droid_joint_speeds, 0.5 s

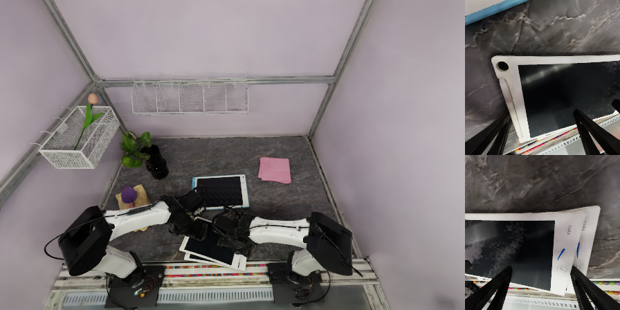R joints 67 83 43 -40 -1 85, 97 -67 26, 4 18 -98, -32 -93 -18, 87. L joints -47 87 46 -43 10 -28, 148 96 24, -10 -21 -97, -30 -93 23, 89. Camera -112 -61 874, 64 -1 -77, -2 -100 0

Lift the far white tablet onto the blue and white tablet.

[0.00, -0.06, 0.06, -0.10, 0.00, 0.00, 0.03, -0.01, -0.06, 0.10, -0.16, 0.00, -0.01, 0.00]
